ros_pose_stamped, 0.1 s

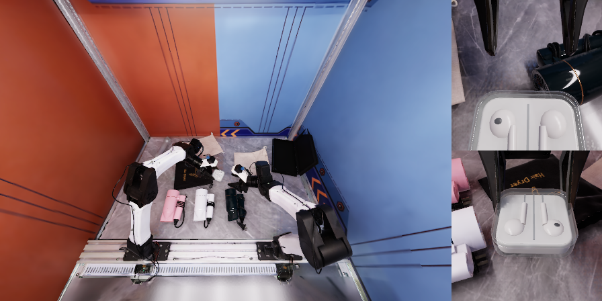R 300 -95 134, 30 86 -40, 94 -34 -1, 60. L 337 1 133, -29 -79 -53, -94 34 1, 57. Camera -54 -64 793, 65 0 -76, 0 -100 -1
right_pose: {position: {x: 0.2996, y: -0.0947, z: 0.1340}, orientation: {x: -0.686, y: -0.480, z: -0.444, w: 0.319}}
right_gripper: {position: 0.0598}
left_pose: {position: {x: 0.3372, y: 0.0008, z: 0.1331}, orientation: {x: 0.507, y: -0.713, z: 0.274, w: 0.399}}
left_gripper: {position: 0.0572}

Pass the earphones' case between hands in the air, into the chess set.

right_pose: {position: {x: 0.3026, y: -0.0919, z: 0.1351}, orientation: {x: -0.689, y: -0.476, z: -0.446, w: 0.316}}
right_gripper: {position: 0.0850}
left_pose: {position: {x: 0.3371, y: 0.0009, z: 0.1331}, orientation: {x: 0.507, y: -0.713, z: 0.274, w: 0.399}}
left_gripper: {position: 0.0470}
